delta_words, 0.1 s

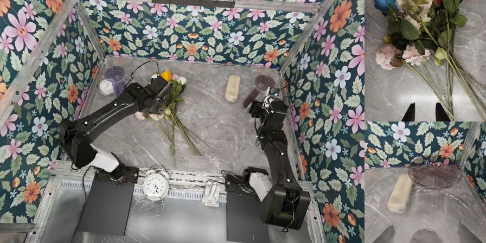R 371 731 488, 14 37 92, 99 1 -16, 70. L -111 753 462, 2 91 41, 100 1 -7, 24. Camera 946, 1 89 46, 100 -1 0

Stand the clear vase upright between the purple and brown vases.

R left 29 down 15 away 1 tipnear 3 ccw 4 close 42 L tipaway 0 close 1
